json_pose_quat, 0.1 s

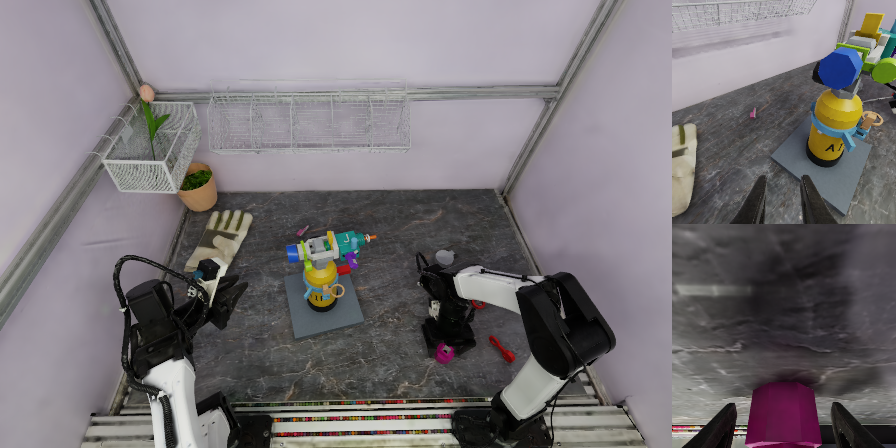R 168 -216 21, -35 -2 -94, 4 -100 1, 70. L 256 272 229, 76 -58 -29, -61 -79 -1, 23. Camera -110 67 878, 63 -2 -77, -2 -100 0
{"right": {"position": [0.168, -0.216, 0.021], "rotation": [0.008, 0.984, 0.018, -0.178], "gripper": 0.070}, "left": {"position": [0.256, 0.272, 0.229], "rotation": [0.186, 0.761, -0.261, 0.564], "gripper": 0.023}}

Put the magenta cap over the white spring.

{"right": {"rotation": [0.008, 0.984, 0.019, -0.178], "gripper": 0.066}, "left": {"gripper": 0.022}}
